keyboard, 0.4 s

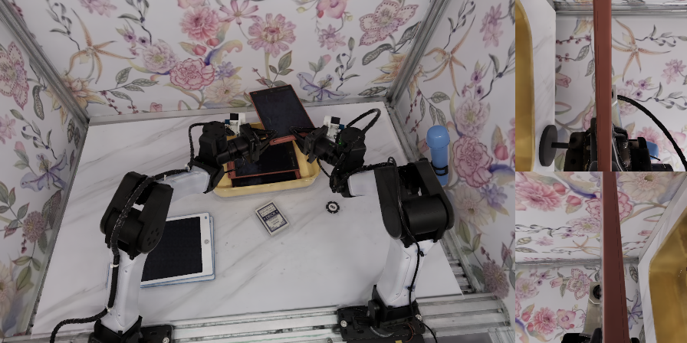R 88 673 579, -75 4 66, 0 100 -6, 6. L 28 671 565, 88 6 47, 5 -100 3, 5. Camera 847, -2 84 55, 100 2 0

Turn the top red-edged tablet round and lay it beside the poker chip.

R> x2 L> w1 x5
